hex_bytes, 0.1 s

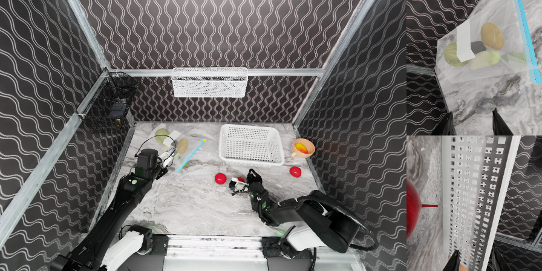R 235 788 400, 8 27 96, -9 -96 28, 33. L -208 666 413, 1 59 81, 62 63 -47, 40. Camera 884, -1 77 64, 100 1 0

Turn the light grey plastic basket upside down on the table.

80581A7F87F780580EA8F800800800800800800929
